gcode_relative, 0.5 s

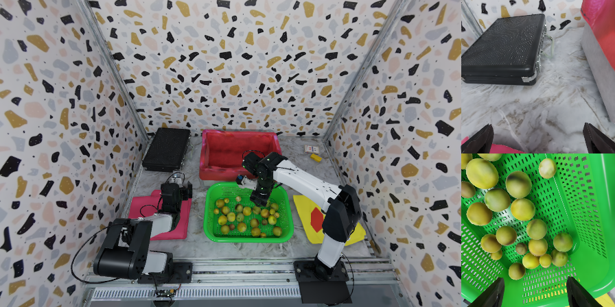R 250 -77 149, -1 -1 -100, 89 -46 0, 62. L 356 296 97, 91 11 -41, 6 -99 -13, 91. Camera -121 69 891, 64 -2 -77, -1 -100 2

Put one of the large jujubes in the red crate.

T1 G91 G1 X-1.5 Y-0.6 Z-68.2 A0.2 B0.2 C3.7 S61.0
T2 G91 G1 X-28.5 Y-6.9 Z44.8 A-0.3 B9.4 C-1.1 S76.6
